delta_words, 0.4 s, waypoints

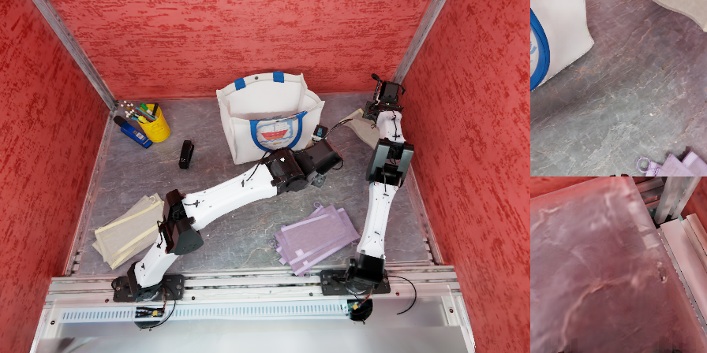R 444 920 779, 20 75 63, 95 0 -30, 57. L 129 711 411, 30 74 60, 91 -3 -41, 3. Camera 934, -1 88 47, 100 1 0

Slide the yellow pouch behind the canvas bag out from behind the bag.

R left 1 down 5 near 9 tipaway 0 open 1 L tipaway 0 close 1
